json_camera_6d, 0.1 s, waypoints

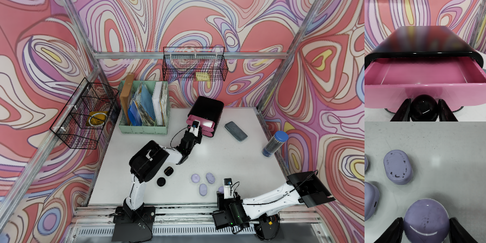R 216 373 779, -5 -6 100, 100 -5 4, 51. L 98 41 922, 42 -61 67, 91 32 -27, 30. Camera 881, 0 -64 -77
{"right": {"position": [0.216, 0.373, 0.779], "rotation": [-0.048, -0.997, -0.067, 0.998, -0.051, 0.045], "gripper": 0.051}, "left": {"position": [0.098, 0.041, 0.922], "rotation": [0.050, -0.727, -0.685, 0.906, 0.321, -0.275], "gripper": 0.030}}

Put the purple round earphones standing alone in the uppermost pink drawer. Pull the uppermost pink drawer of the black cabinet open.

{"right": {"position": [0.216, 0.353, 0.750], "rotation": [-0.046, -0.995, -0.084, 0.999, -0.048, 0.024], "gripper": 0.034}, "left": {"position": [0.067, 0.090, 0.893], "rotation": [0.067, -0.744, -0.665, 0.900, 0.333, -0.282], "gripper": 0.013}}
